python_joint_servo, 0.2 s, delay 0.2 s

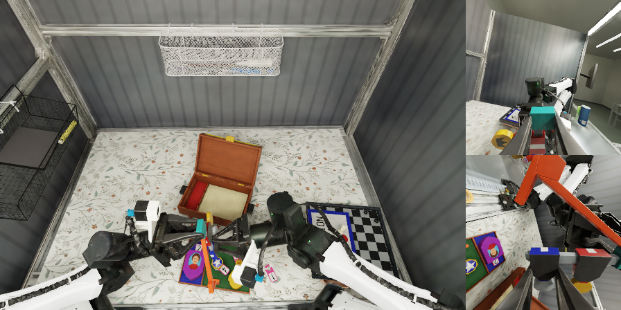R joints 42 55 35 -1 -48 -93, 129 -13 240, -5 97 -24, 22 25 94, 33. L joints -49 54 18 63 34 -30, 121 23 336, 7 -92 38, -97 2 23, 31. Camera -122 -49 882, 63 -1 -77, -2 -100 0
right.servo_j([0.732, 0.963, 0.602, -0.012, -0.842, -1.624])
right.gripper.move(0.033)
left.servo_j([-0.858, 0.943, 0.319, 1.097, 0.585, -0.516])
left.gripper.move(0.031)

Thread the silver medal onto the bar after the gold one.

right.servo_j([0.731, 0.961, 0.625, -0.009, -0.828, -1.609])
right.gripper.move(0.000)
left.servo_j([-0.862, 0.930, 0.313, 1.103, 0.571, -0.514])
left.gripper.move(0.000)
